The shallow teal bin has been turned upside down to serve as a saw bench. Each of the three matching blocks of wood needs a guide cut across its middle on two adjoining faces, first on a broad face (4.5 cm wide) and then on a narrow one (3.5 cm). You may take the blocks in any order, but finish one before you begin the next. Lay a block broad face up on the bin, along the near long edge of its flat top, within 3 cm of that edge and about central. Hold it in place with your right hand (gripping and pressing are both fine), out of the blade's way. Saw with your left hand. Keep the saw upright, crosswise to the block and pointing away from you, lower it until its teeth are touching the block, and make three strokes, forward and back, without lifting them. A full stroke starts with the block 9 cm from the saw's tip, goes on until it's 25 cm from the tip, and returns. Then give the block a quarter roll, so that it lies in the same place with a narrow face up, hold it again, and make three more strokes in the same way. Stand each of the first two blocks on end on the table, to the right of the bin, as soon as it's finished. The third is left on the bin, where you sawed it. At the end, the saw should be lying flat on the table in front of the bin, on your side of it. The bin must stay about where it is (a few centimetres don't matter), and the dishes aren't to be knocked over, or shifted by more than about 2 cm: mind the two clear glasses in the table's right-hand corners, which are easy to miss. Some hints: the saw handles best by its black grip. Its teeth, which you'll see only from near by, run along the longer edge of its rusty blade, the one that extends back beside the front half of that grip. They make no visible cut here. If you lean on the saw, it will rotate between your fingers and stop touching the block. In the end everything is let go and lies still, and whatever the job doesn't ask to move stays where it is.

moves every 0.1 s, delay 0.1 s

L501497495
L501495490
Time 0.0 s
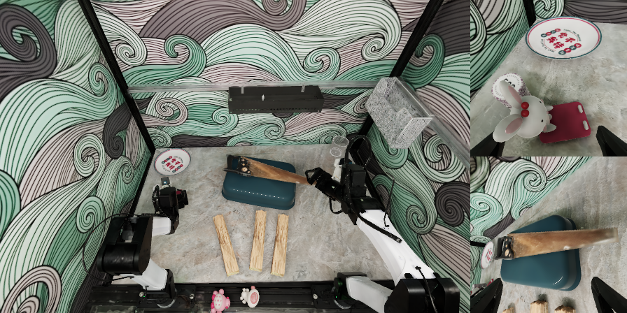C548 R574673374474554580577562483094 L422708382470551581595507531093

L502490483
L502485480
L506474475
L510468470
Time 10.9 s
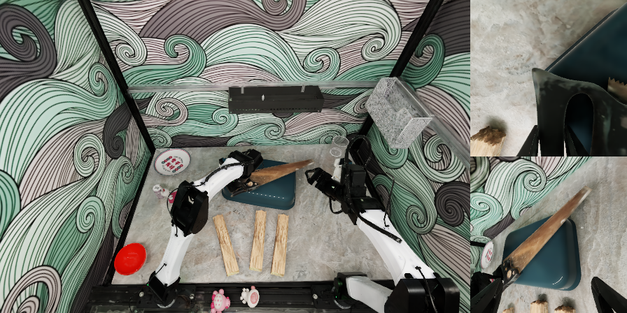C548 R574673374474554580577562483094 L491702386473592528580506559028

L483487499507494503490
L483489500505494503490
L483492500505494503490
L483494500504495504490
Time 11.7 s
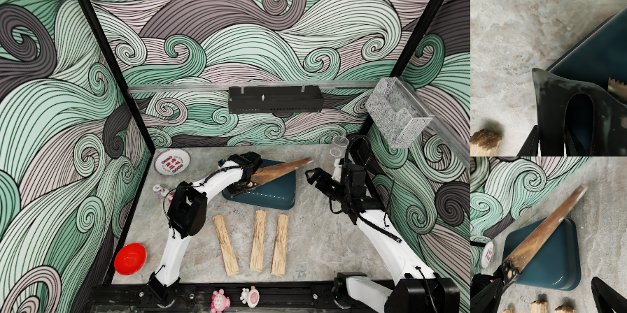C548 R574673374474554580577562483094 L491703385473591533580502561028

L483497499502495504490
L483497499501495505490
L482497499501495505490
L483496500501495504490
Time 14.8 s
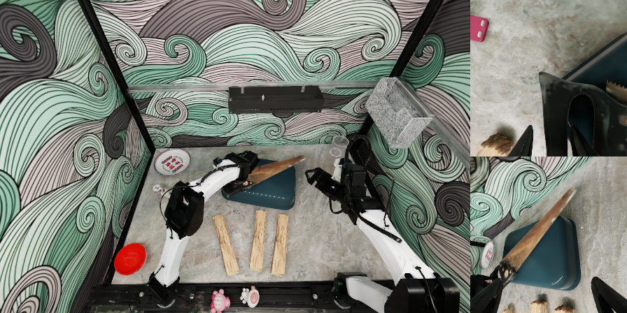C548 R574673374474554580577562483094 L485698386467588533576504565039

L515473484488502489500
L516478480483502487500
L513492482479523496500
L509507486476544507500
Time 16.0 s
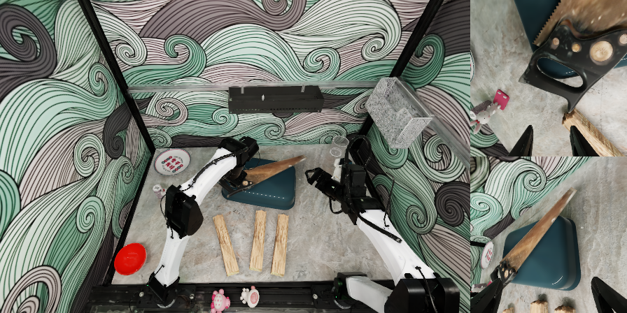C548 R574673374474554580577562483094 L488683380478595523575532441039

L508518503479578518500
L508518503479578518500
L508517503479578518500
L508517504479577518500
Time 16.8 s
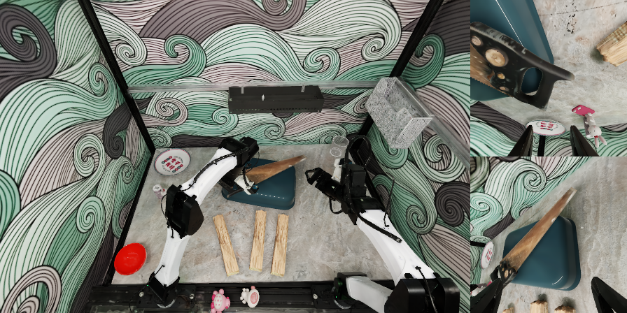C548 R574673374474554580577562483094 L488683380478595523433502426039

L506526506493518502500
L506524507496508499500
L506523506497504498500
L507521506498502497500
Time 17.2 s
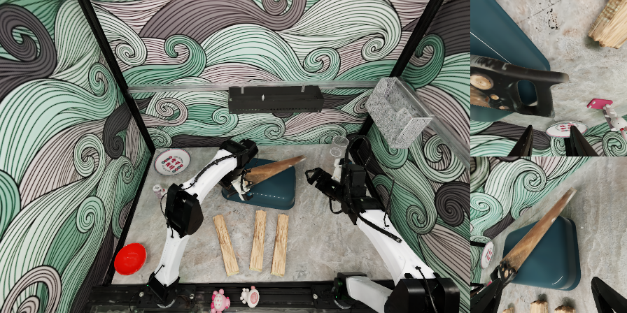C548 R574673374474554580577562483094 L487688381477595522423496436039

L507519506499501497500
L507515505499501497500
L507512504499500497500
L507509504499500497500
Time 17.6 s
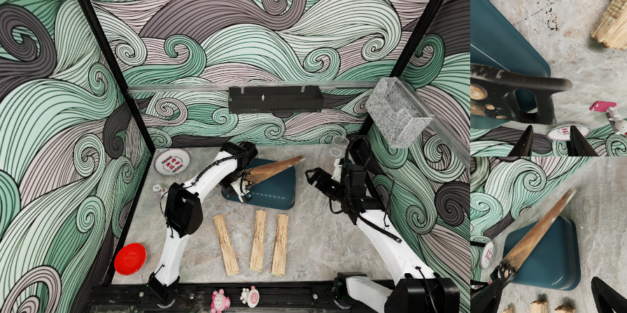C548 R574673374474554580577562483094 L487691381477595522422495437039

L506509503499500497500
L506509503499500497500
L506509503499500497500
L505508502498500497500
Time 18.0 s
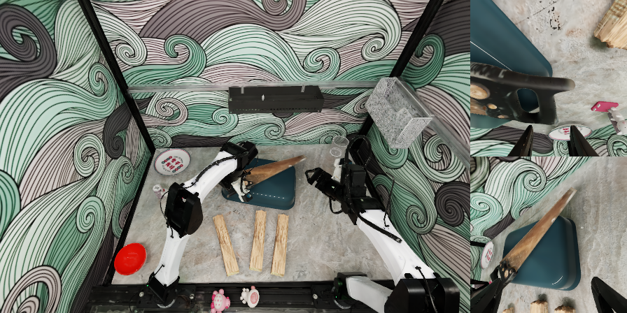C548 R574673374474554580577562483094 L488691382477595523422496437039

L504508500
L503507499
L503507499
L501506499
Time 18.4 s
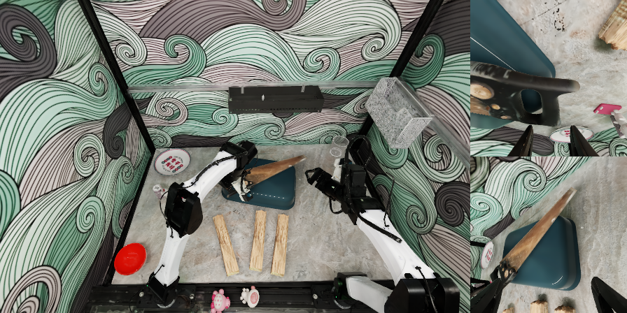C548 R574673374474554580577562483094 L489691382480595522422498437039

L501505500
L500504500
L500503500
hold
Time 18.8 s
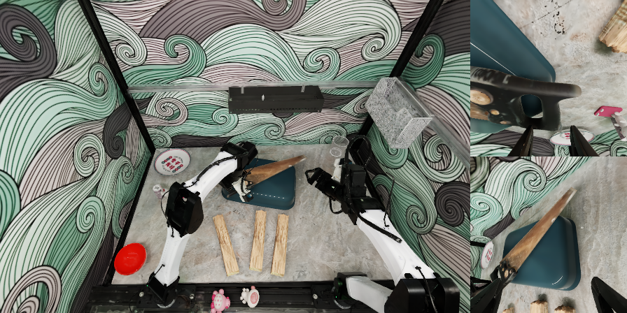C548 R574673374474554580577562483094 L489693382479596521422497437039

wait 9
L499505501
L498512502
L497517503501500501500
L496517504
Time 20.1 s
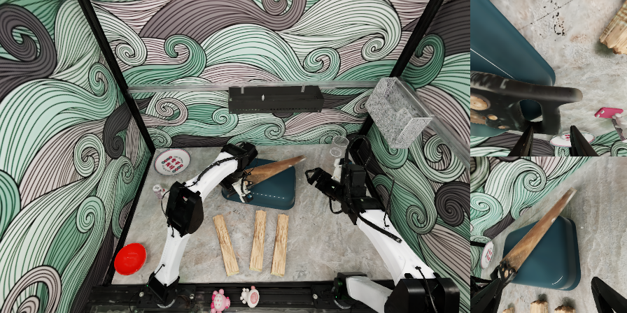C548 R574673374474554580577562483094 L489695382479596520422496438039

L498512506
L499506507
L499505506
L498506505
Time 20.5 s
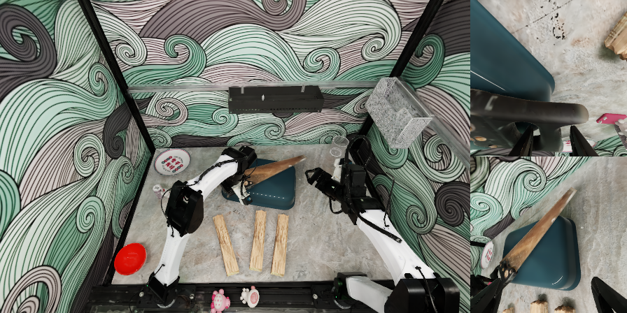C548 R574673374474554580577562483094 L488700383479596520422495438039

L497508504502501501500
L497508504
L497506504
L497504504
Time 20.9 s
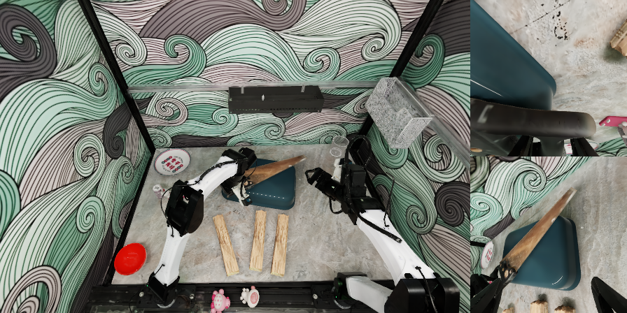C548 R574673374474554580577562483094 L488702383479596520421495438039

L497501504
L498500503
L498500503
L498500502
L498500502
L498499502
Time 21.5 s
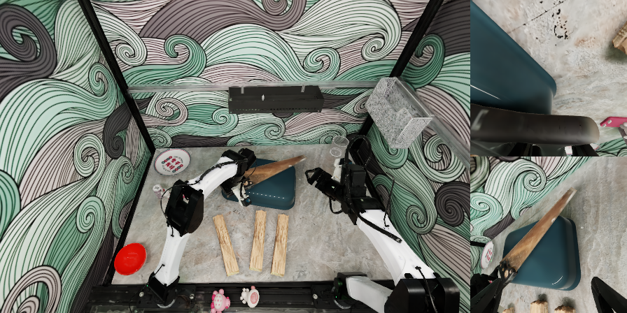C548 R574673374474554580577562483094 L488703383478595520421495439039

L499498502
L500497501
L500497501
L500497500
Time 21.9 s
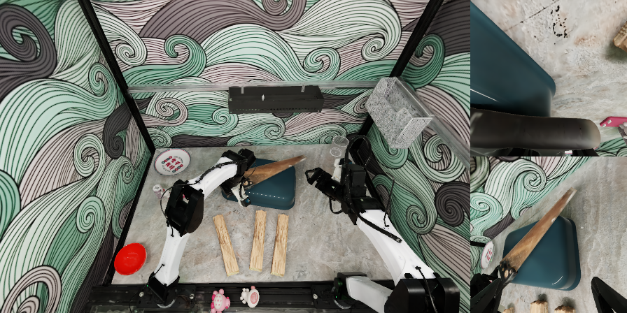C548 R574673374474554580577562483094 L487704384477595521421495438039

L501497500
L501497500
L501497500
L501497500
R500500500500500500471 L501497500500500499461
R500500500500500500471 L501497500500500499461
R500500500500500500484 L501497500500500499474
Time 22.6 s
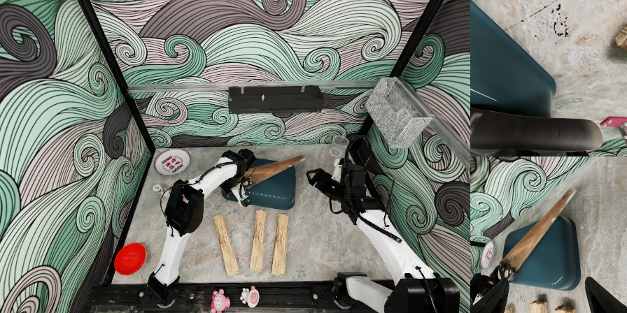C548 R574673374474554580577562483074 L487704384477595521421495438027

L501497500500500499473
L501497500500500499473
L501497501
L502483500502498499490
L503470499503497499490
L503459492502495497490
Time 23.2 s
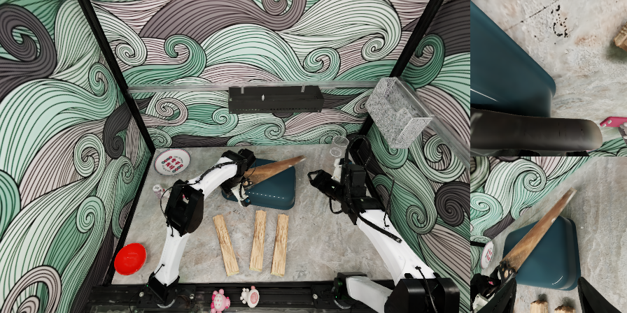C548 R574673374474554580577562483065 L487703383477595520421494438027

L504453487502492494490
L507458481501488488490
L509460475500485483490
L511463470499483478490
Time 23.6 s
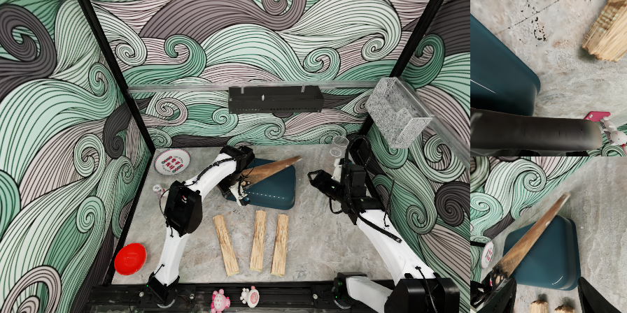C548 R574673374474554580577562483065 L485696377476596512425489434027

L512469468498482476490
L511476466495481475490
L509481468494481475490
L509483471493481475490
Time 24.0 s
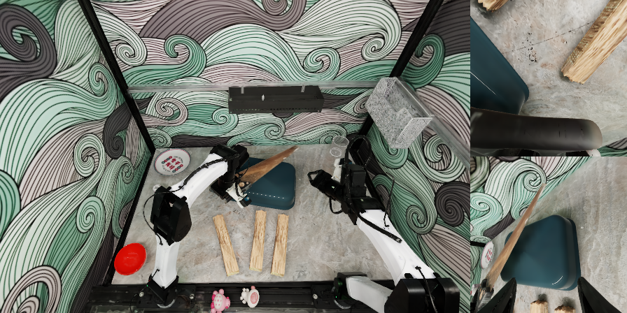C548 R574673374474554580577562483065 L484689363493600500437496423027

L510482474494481474490
L514480479495482473490
L516480481495482472490
L517480484495483472490
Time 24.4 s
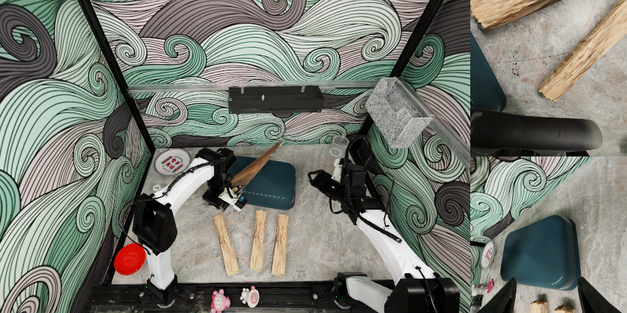C548 R574673374474554580577562483065 L481687353507599490451495413027

L517480485496483471490
R490505490498500497500 L518481490497486472490
R481511479495501494500 L519480494498488473490
R474516470493501492500 L521480499500490475490
